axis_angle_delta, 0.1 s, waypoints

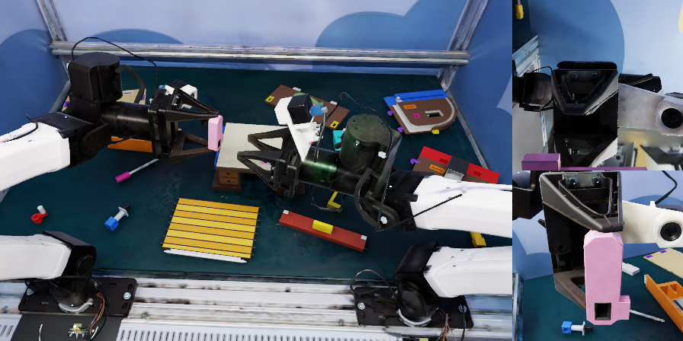R 151 -9 249, 31 95 0, 95 -31 -7, 41. L 175 62 265, -4 -99 -9, 4 -10 99, 68. Camera -296 -34 686, 67 3 -74, 4 -100 0

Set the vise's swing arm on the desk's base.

right position: 0.0 0.0 0.5; rotation: 0.95 -0.30 -0.05 3.5; gripper: 4.2
left position: 0.1 0.0 -0.1; rotation: 0.03 0.50 0.87 0.7; gripper: 2.6
